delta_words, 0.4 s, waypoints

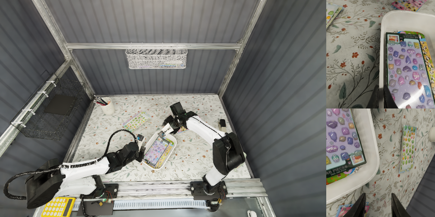R 10 742 451, -54 81 23, -59 -56 59, 38. L -124 811 339, 44 65 62, 86 -10 -51, 6. Camera 876, 0 77 64, 100 0 0

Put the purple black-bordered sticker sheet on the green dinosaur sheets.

R left 5 down 41 near 115 tipnear 10 ccw 6 tipright 27 open 7 L right 0 tipaway 0 close 6
